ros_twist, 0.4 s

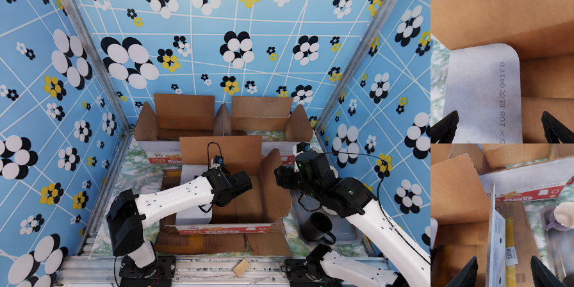R 250 -179 288, 70 18 -69, 2 -97 -24, 59. L 251 92 195, 62 26 -74, 2 -95 -32, 92. Camera -124 62 886, 64 1 -76, 2 -100 1

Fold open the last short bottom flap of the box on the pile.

right_twist: {linear: {x: -0.002, y: -0.002, z: 0.000}, angular: {x: 0.00, y: 0.00, z: -0.01}}
right_gripper: {position: 0.058}
left_twist: {linear: {x: -0.011, y: 0.071, z: -0.041}, angular: {x: 0.05, y: 0.06, z: -0.05}}
left_gripper: {position: 0.093}
